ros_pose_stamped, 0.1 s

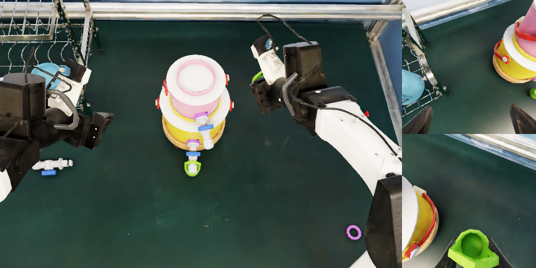R 463 -183 144, 64 27 -72, 45 -89 6, 36. L 376 186 188, 66 -38 -64, -49 -87 2, 93. Camera -4 4 866, 43 -6 -90, -3 -100 5
right_pose: {position: {x: 0.4628, y: -0.1827, z: 0.1435}, orientation: {x: -0.900, y: -0.224, z: -0.369, w: 0.059}}
right_gripper: {position: 0.0357}
left_pose: {position: {x: 0.3759, y: 0.1859, z: 0.1880}, orientation: {x: 0.879, y: -0.224, z: 0.406, w: 0.114}}
left_gripper: {position: 0.0934}

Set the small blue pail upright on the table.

right_pose: {position: {x: 0.4271, y: -0.1801, z: 0.1509}, orientation: {x: -0.902, y: -0.206, z: -0.376, w: 0.062}}
right_gripper: {position: 0.0205}
left_pose: {position: {x: 0.3805, y: 0.2103, z: 0.1705}, orientation: {x: 0.877, y: -0.201, z: 0.422, w: 0.113}}
left_gripper: {position: 0.0947}
